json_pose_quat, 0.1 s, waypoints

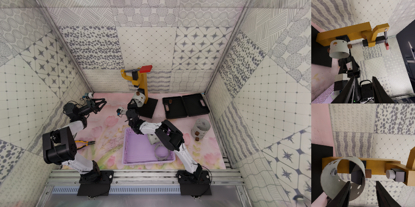R 458 103 198, 100 10 -2, 2 5 100, 46. L 399 284 280, 56 -82 7, -19 -5 98, 32. Camera -118 -60 895, 63 -1 -78, 0 -100 1
{"right": {"position": [0.458, 0.103, 0.198], "rotation": [0.482, 0.468, 0.539, 0.507], "gripper": 0.046}, "left": {"position": [0.399, 0.284, 0.280], "rotation": [0.675, 0.668, 0.138, 0.281], "gripper": 0.032}}

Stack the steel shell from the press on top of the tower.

{"right": {"position": [0.477, 0.094, 0.201], "rotation": [0.490, 0.476, 0.528, 0.505]}, "left": {"rotation": [0.676, 0.668, 0.136, 0.278]}}
